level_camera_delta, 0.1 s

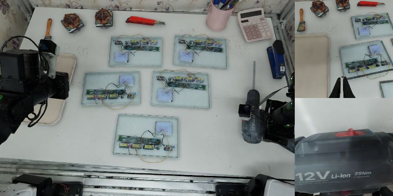R 371 650 200, 2 100 6, 29 -6 96, 85. L -258 540 319, 10 72 69, 99 0 -15, 3. Camera 718, -1 91 42, 100 1 0

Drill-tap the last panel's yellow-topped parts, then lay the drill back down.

R495500486493500503460 L500500500500500500501
